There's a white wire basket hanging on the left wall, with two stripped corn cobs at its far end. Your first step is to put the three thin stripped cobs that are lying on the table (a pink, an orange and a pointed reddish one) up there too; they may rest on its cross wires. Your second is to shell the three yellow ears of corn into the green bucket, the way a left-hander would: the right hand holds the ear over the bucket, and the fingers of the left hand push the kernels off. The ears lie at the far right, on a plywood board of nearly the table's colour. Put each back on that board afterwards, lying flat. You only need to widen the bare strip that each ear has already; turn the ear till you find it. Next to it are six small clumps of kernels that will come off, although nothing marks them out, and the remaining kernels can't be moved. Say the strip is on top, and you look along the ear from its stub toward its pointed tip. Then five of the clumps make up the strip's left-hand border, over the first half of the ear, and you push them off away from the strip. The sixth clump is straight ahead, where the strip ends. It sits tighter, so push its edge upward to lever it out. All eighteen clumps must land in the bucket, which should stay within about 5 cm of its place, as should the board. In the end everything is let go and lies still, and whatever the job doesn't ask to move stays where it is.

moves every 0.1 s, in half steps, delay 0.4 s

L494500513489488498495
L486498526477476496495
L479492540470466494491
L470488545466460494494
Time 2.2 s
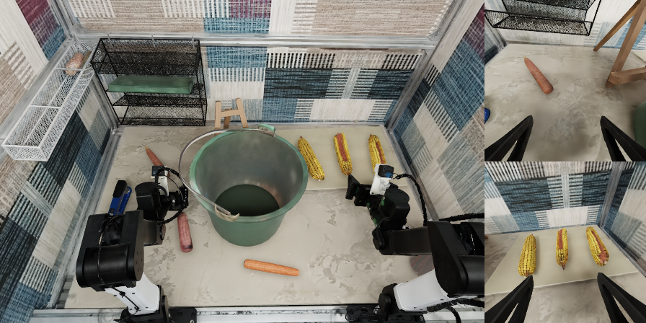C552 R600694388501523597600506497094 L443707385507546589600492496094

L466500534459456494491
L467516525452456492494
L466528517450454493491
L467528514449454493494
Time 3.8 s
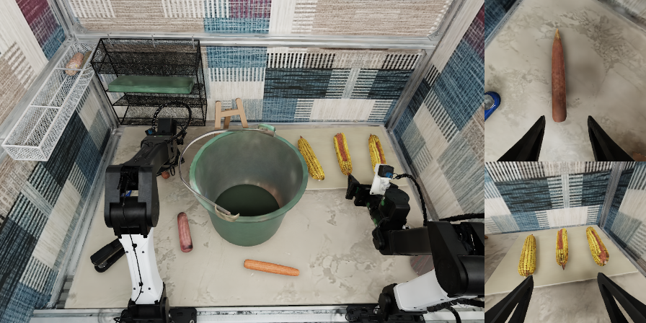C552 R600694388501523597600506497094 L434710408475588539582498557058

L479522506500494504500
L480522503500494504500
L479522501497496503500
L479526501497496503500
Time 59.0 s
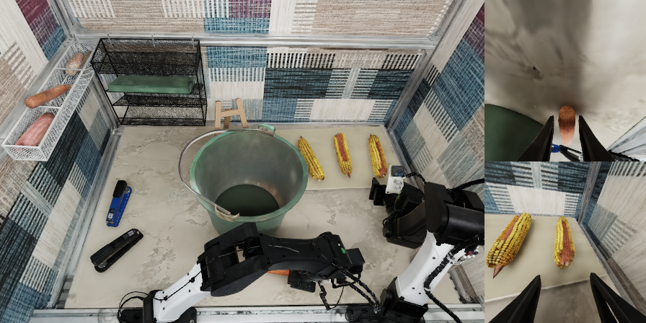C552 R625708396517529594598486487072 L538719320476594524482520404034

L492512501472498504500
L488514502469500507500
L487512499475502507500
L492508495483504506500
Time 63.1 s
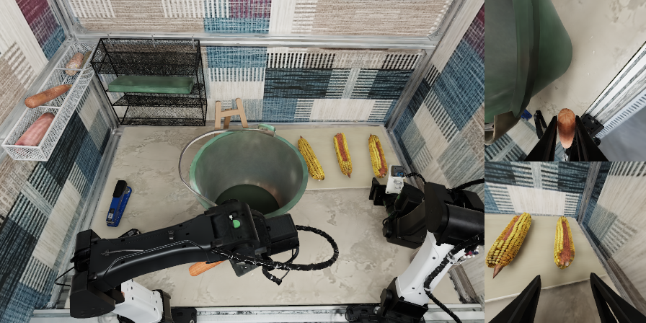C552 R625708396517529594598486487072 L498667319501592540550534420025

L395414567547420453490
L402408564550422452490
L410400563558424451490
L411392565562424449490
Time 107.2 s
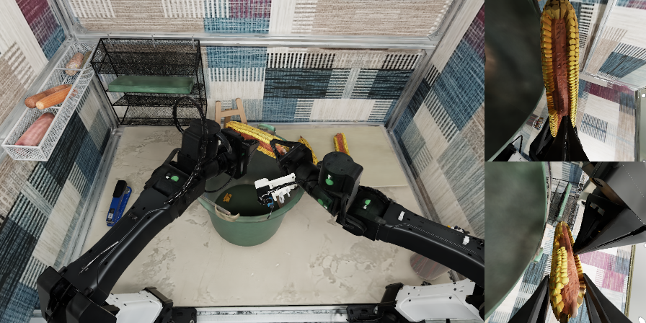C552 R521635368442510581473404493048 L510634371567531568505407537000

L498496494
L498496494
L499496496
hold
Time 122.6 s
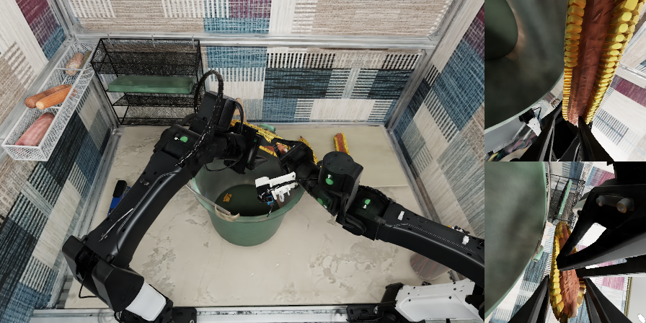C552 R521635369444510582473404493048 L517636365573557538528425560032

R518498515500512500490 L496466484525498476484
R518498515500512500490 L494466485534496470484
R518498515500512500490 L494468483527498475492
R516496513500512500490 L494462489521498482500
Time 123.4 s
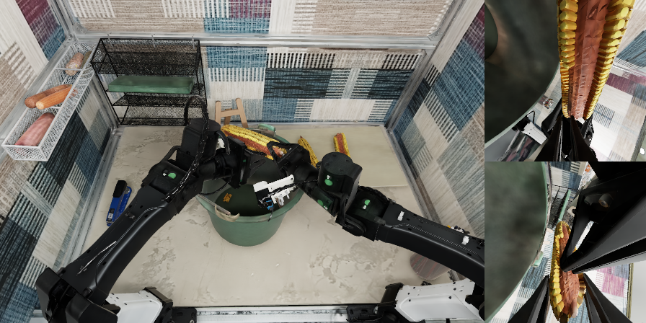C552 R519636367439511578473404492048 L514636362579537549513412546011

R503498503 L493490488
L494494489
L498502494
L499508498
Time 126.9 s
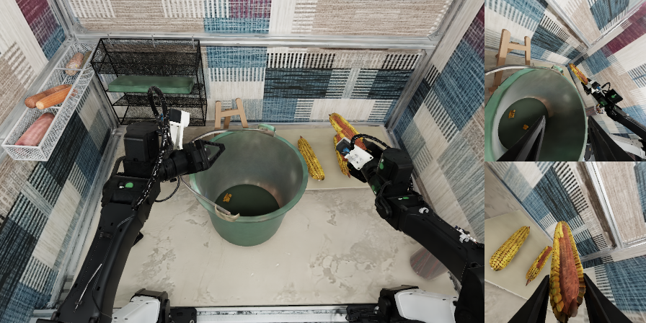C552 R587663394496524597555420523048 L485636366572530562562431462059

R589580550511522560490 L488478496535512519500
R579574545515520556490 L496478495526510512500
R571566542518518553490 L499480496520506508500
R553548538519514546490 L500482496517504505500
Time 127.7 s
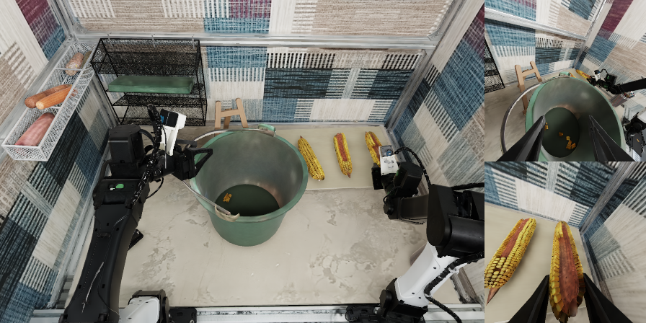C552 R623701407515534593594467497048 L478637368572527565570470435059

R497516520512496504490 L499484496506502500500
R497514516509496501490 L499490498
R499514513506496500490 L500492500
R499508513506496500490 L500494500
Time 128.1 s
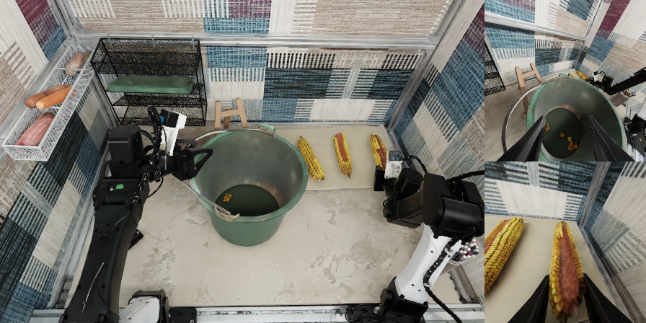C552 R628708410516532594598482489048 L478637368572526565570472434059

R499504513 L500494500
R498504511 L500496500
R498502511 L500496500
R498502511 L500496500
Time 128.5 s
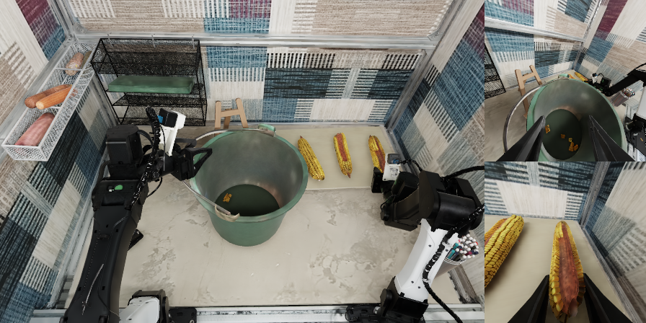C552 R628711410515529594598484489048 L478636368572524564569474432059

R498506511 L500496500
R497506510
R498506507
R499504503
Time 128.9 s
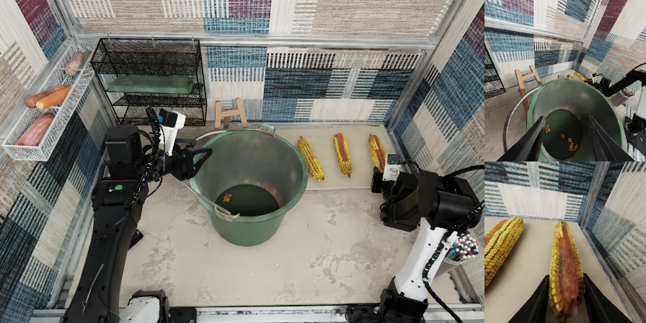C552 R628711411515527595598485489048 L478635367573524564569474432059

hold
hold
hold
R500506500
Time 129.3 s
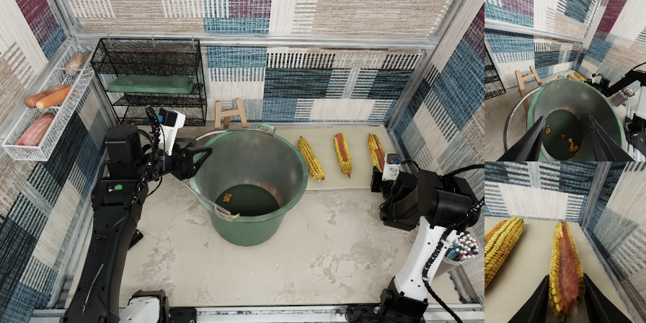C552 R628712412514527595598485490048 L478635367573524565569474432059

R500510500
R500510500498500501525
R500506500498500501525
R500500500500502500522
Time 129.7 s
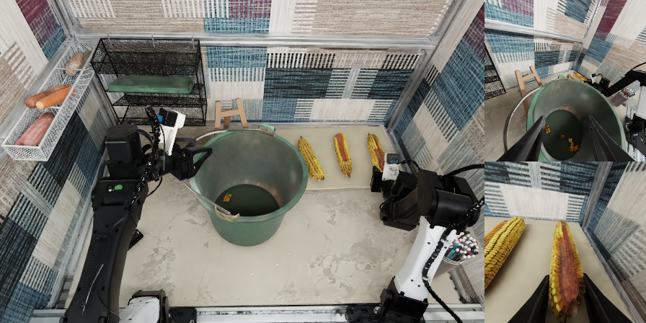C552 R628712412513526596598485490048 L478635367573524565569474432059

R499520492492502501500
R496538484484502504500
R496544484481502505500
R497544474481502505500
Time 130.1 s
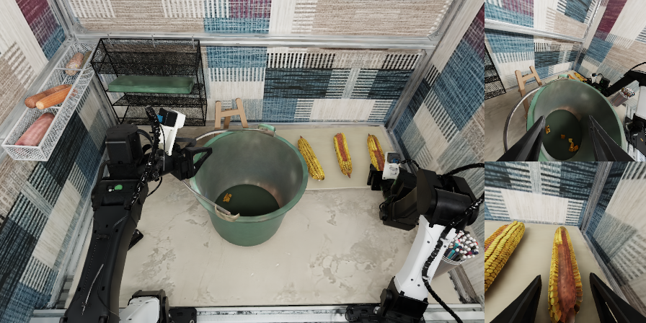C552 R628709414514521597598484490071 L478635367573524565569474432059

R495540463482502504500
R493526441484500504500
R494506427490500502500
R496482427494502500500
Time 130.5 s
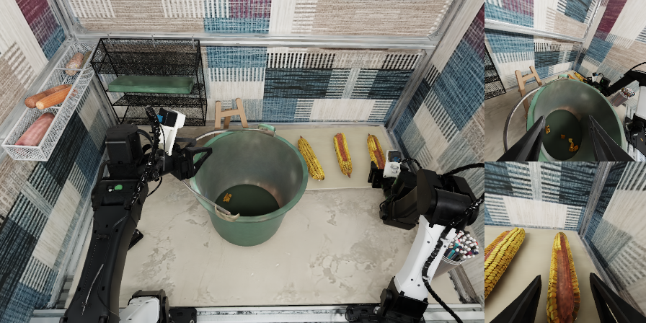C552 R628708414514519597598484489071 L478635367573524565569474432059

R493470436496500500500
R486464462490498502500
R482472479481496505500
R476482494471496509500
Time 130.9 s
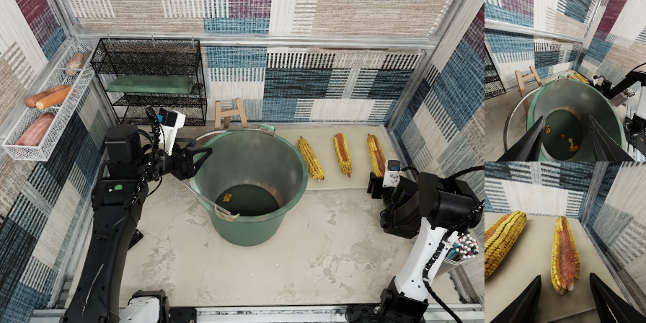C552 R627713405514528595598485489071 L478635367573524565569474432059

R471494498466496511500
R465504509461494515500
R462512512458494518500
R464520513454494519500
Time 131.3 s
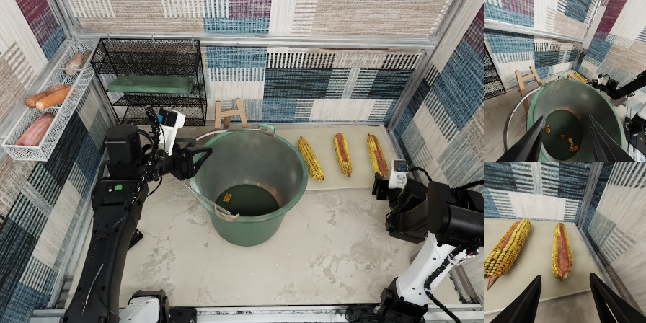C552 R627704399515527595598485489071 L478635367573524565569474432059

R466524513451494523500
R465524509449494523500
R464522507447494524500
R456526503445492525500
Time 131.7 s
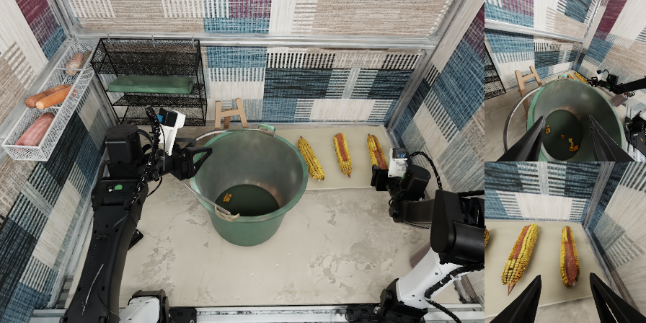C552 R622698404509538592599489494071 L478635367573524565569474432059

R453534500443492523500
R449548495436492524500
R449556489434492524500
R448554485434494522500
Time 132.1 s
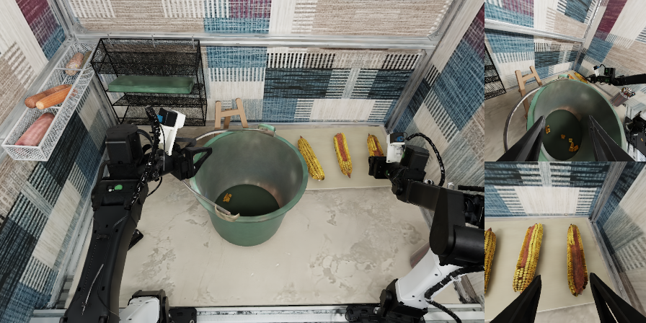C552 R620694410504552585600496497071 L478635368572524565569474432059

R449548483434494522500
R450546480435494520500
R450544476435494520500
R453546471437496519500
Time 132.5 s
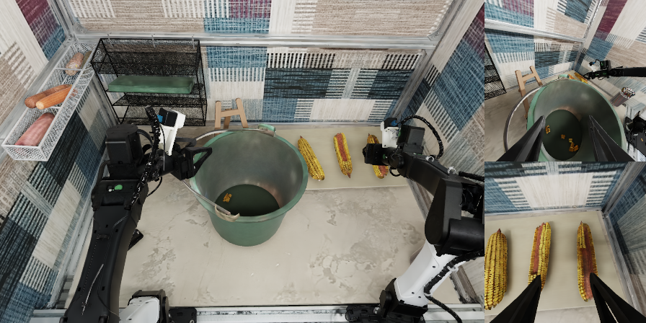C552 R615693416497568574600504501071 L478635368572524565569474432059

R452546469439496518500
R453546464440496516500
R454542462444496515500
R457538458447496513500
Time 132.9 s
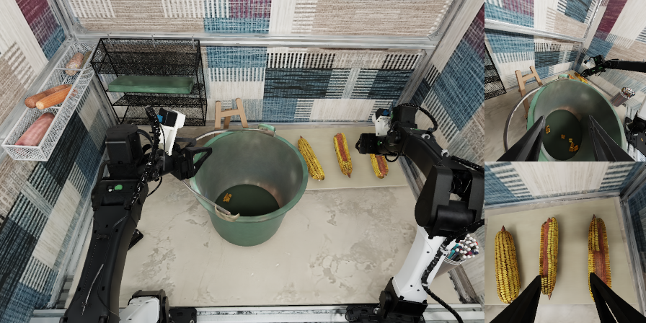C552 R610694422490581558599512501071 L478635368572524565569474432059

R462536454452498514500
R466534455457498512500
R470532454461498510500
R473530457467498508500
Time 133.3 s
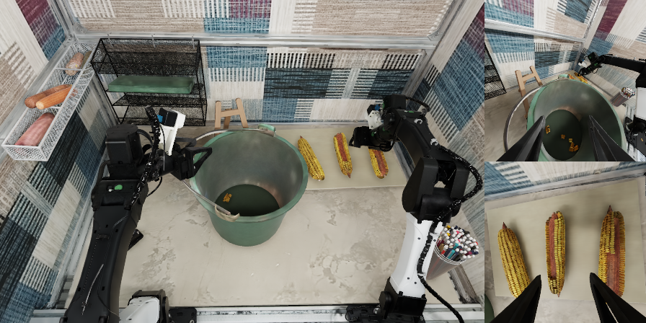C552 R606696425485589544599516500071 L478635368572524565569474432059

R474526458471496509500
R478524459475496507500
R480522465479498506500
R481522466481498505500
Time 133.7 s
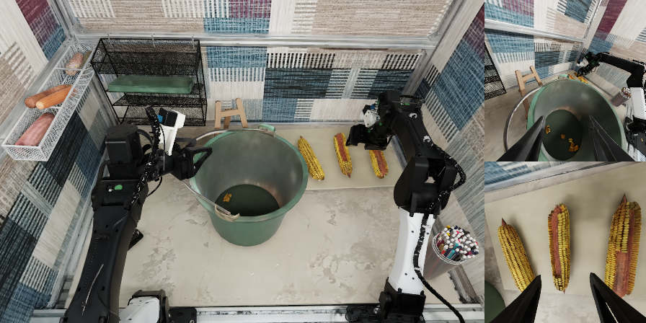C552 R603697425482593533598520497071 L478635368572524565569474432059

R483520470482498504500
R484518474484498504500
R490512480489498504500
R497506486492498503500
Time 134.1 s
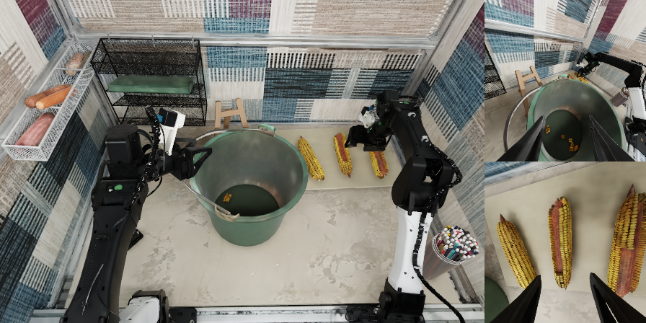C552 R602698423481594529598521497071 L478635368572524565569474432059

R500500494
hold
hold
hold
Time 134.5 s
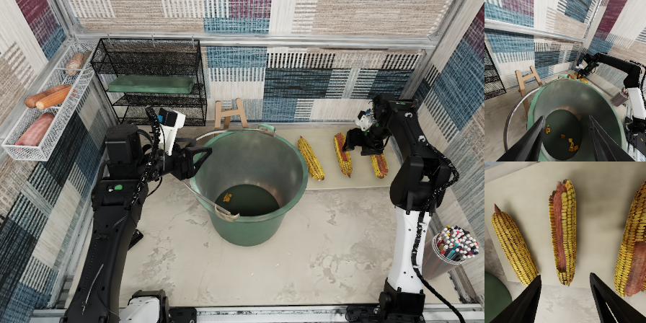C552 R600700421479595523597522496071 L478635368572524565569474432059

hold
hold
R496520508500500496500
R492540514501498491500
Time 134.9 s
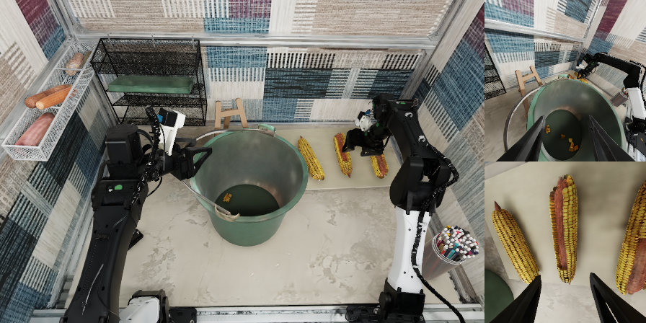C552 R600700420478595521597523496071 L478635368572524565569474432059

R490554519500498489500
R488560515500498489500
R493550511498500490500
R499540509499502492495
R502532512502502493495
R503528509502502493500
R502524506500502494500
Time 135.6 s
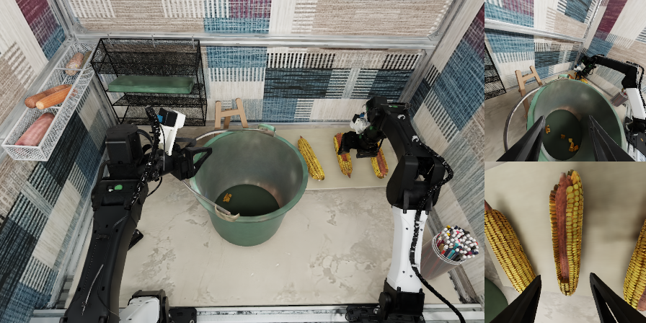C552 R597706421480596520598521498071 L478635368572524565569474432059

R501526502
R499530503
R499530503
R498532501
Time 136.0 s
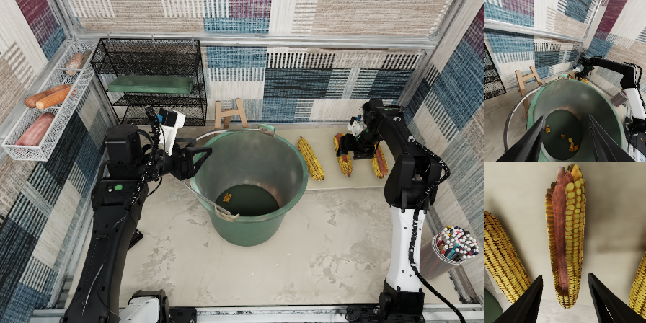C552 R597710423481596521598520498067 L478635368572524565569474432059

R499528498
R501522497499502496494
R502516499500502496494
R502514499
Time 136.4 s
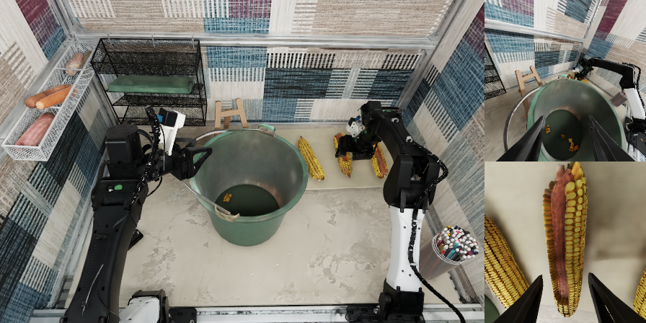C552 R597712424481596521598519499067 L478635368572524565569474432059

R502510499
R502508499
R502504499
R499502498499502498495
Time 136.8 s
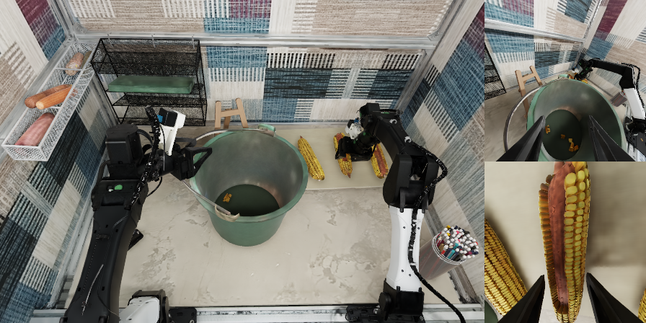C552 R597714424481596521598519498061 L478635368572524565569474432059

R500496500499500498495
R500496500
R500496500
R500496500
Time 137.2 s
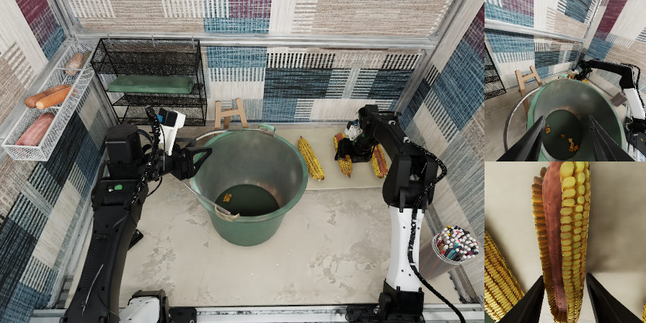C552 R597716423483596521598518498060 L478635368572524565569474432059

R500496500
R500496500500500500460
R501496502500500500460
R503496503502500499460
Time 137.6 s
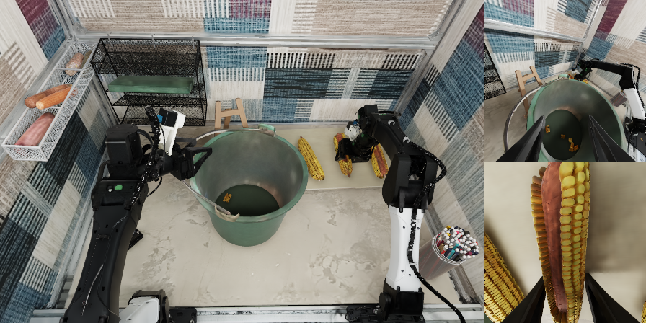C552 R597716423483596521598517498056 L478635368572524565569474432059

R503496503502500499460
R503496503502500499460
R503496503
R503496503
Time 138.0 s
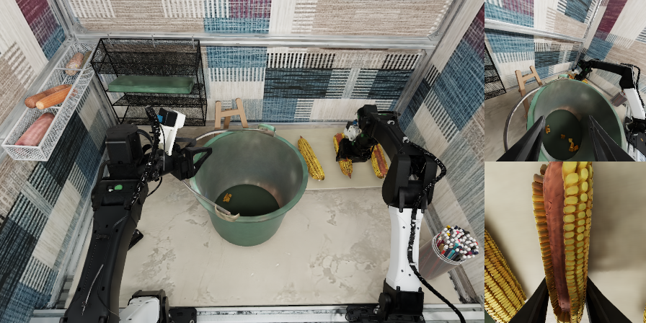C552 R596716423483596520598518498047 L478635368572524565569474432059

R503496503
R501496504
R501496502
R501496502
R501496502
R499496503
R499496503
R499498503
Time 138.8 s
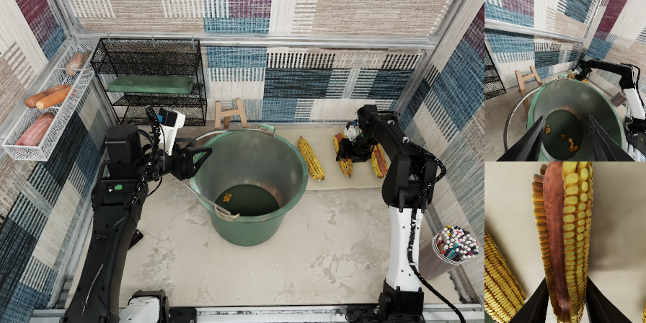C552 R596716423483597520598518498047 L478635367572524565569474432059

R501496502
R501498502
R501498502
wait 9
R500488500
R499478498
R499452492
R501428485
R501406480
R501386478
R498390484
R496406484
R498434484
R498456484
R497464486
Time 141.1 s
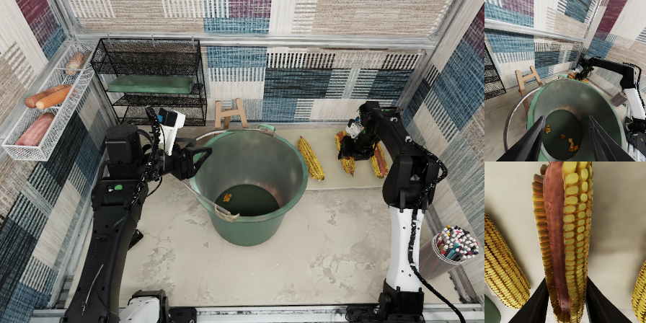C552 R597711422484597518599517497047 L478635367572524565569474432059

R497464491
R497464492
R498464494
R499466496
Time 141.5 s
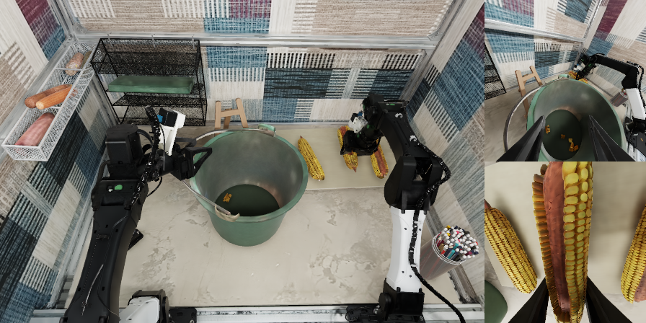C552 R597704421484597520599517498047 L478635367572524565569474432059

R497472499
R497480499
R497492499
hold
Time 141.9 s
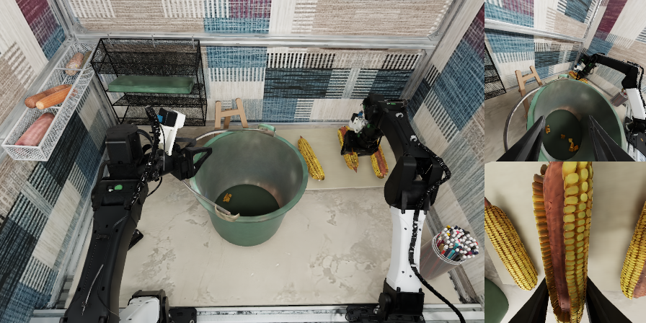C552 R597703420484597519599517497047 L478635367572524565569474432059

R498508501
R498508501
R498508501
R498508501
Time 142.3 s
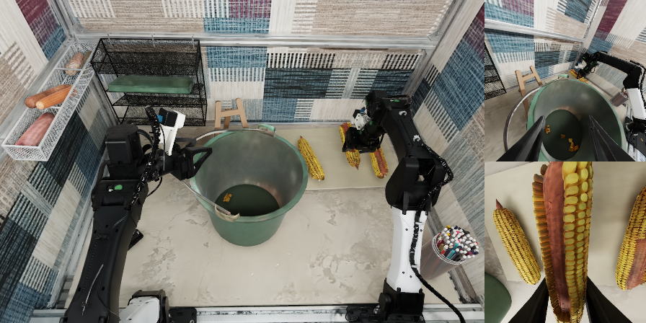C552 R597699420484596521599517498047 L478635367572524565569474432059

R498508501
R498508501
R498508501
R498506501
R500508500
R500506500
R500506500
R500506500
R500506500
R500506500
R505508492497492499490
R512508481497482499490
R526510456494460496490
R541506433493442494490
R553490419496426495490
R554474410499416496490
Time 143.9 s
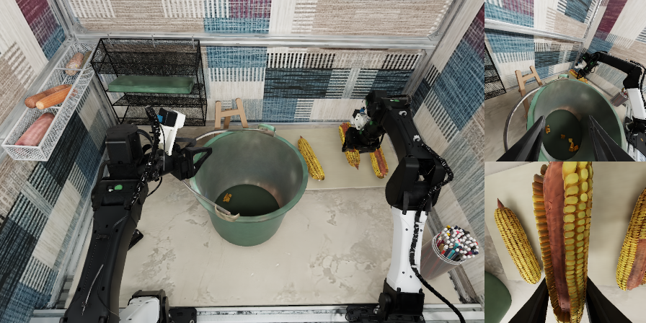C552 R597698420484596521599517499047 L478635367572524565569474432059

R549468407501410497490
R543476403500406500490
R540486400499404503490
R542496399495404504490
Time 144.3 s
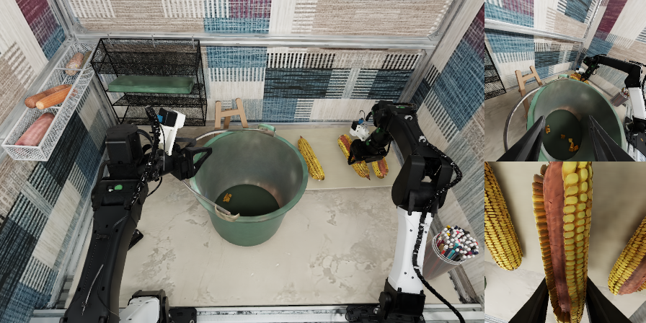C552 R603705411481598510596516524047 L478635367572524565569474432059

R547502402496404506490
R550504405494406507490
R552506404495406508490
R553508401495404508490
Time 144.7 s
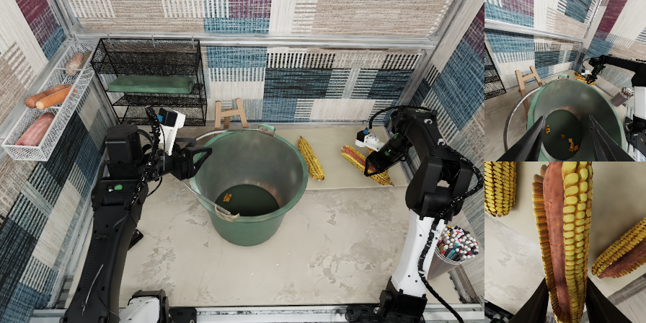C552 R612703401480598504581514558047 L478635367572524565569474432059

R546508404493402509490
R541508408493400509490
R520512428492426507490
R504520441488450507490
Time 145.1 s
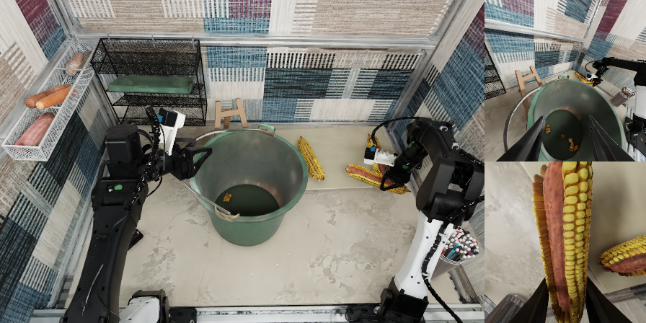C552 R622707389478597494544515589047 L478635367572524565569474432059

R494520455489472504490
R494518466489486504490
R492518467488492502490
R492516467486496503490
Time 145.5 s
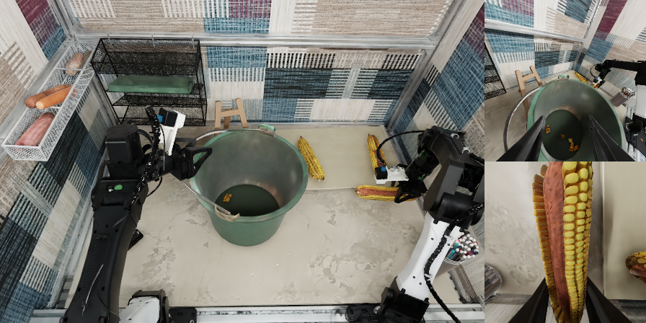C552 R630711381480597488505514599047 L478635367572524565569474432059

R491514463484498504490
R491508463484498504490
R490506461482498504490
R489504459482500504490
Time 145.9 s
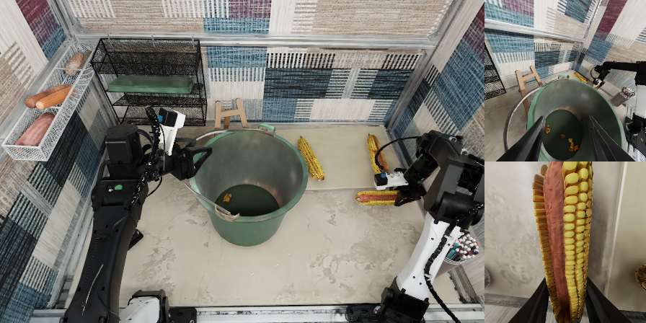C552 R630715381481597488497512599047 L478635367572524565569474432059

R489502459481500505490
R488502457481500505490
R489500459481500505490
R487500460481500505490
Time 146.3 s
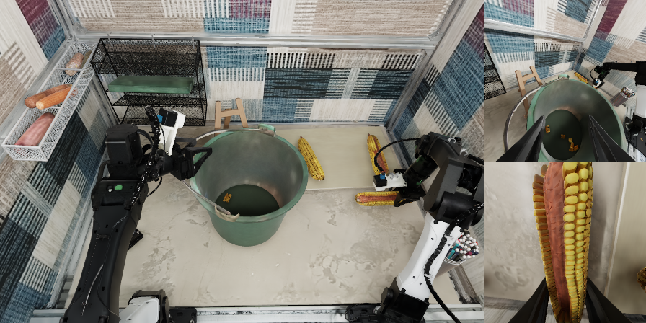C552 R630716381481598489496510599047 L478635367572524565569474432059

R489500464482500504490
R491500471486500503490
R493500481491500503490
R497500491
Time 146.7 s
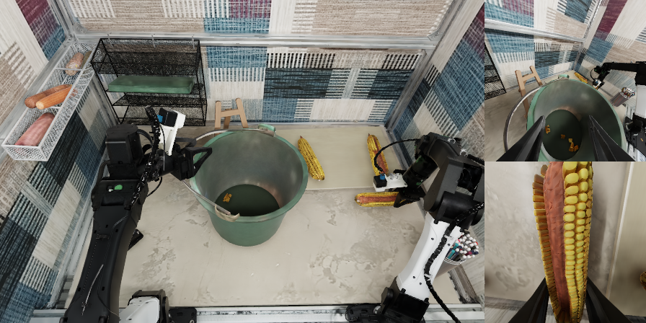C552 R630716380481597488496512599047 L478635367572524565569474432059

hold
hold
hold
hold
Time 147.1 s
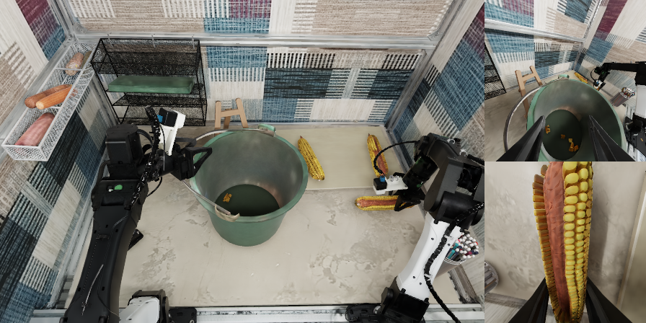C552 R629716377480596482495517598047 L478635367572524565569474432059

hold
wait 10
R500502504
R501504504
R501506502
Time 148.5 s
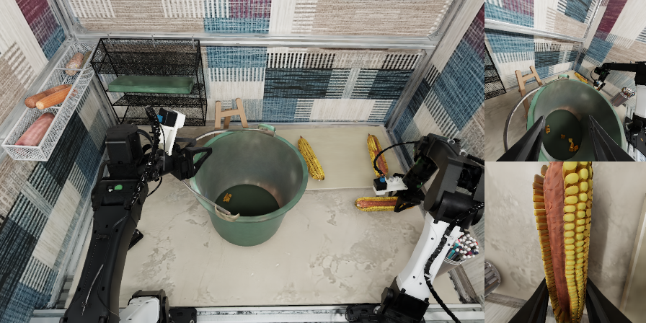C552 R629716376479596480495519598047 L478635367572524565569474432059

R501506502
R500504504502500499514
R499504503502500499510
R499504503502500499509
R501504502
R501504502
R501504502
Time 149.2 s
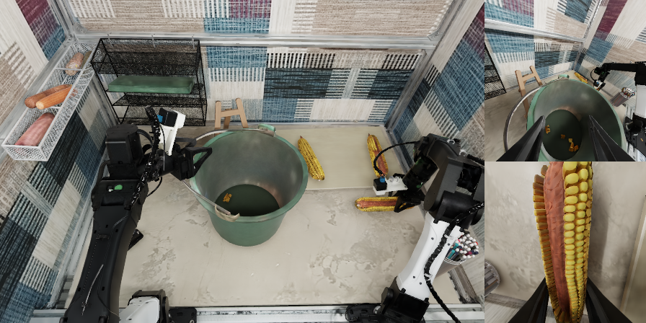C552 R629717376479596481496519598047 L478635367572524565569474432059

R501504502
R500504500500500500507
R499504498500500500507
hold
hold
